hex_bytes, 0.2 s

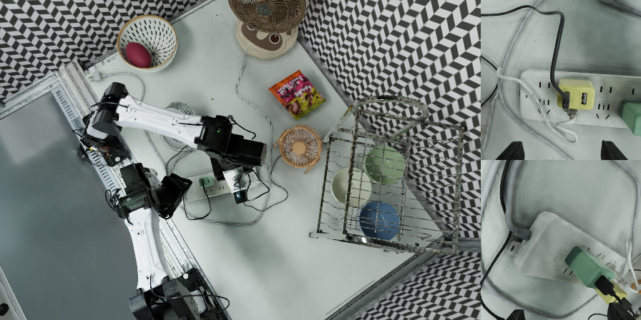R -168 982 105, 39 88 27, 53 -46 72, 60. L -12 943 153, 15 96 -22, -96 8 -27, 53. Camera 1089, 0 98 20, 100 0 0

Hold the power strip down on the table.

84C8087F580F7F379959A84F80B8337C77F284170A
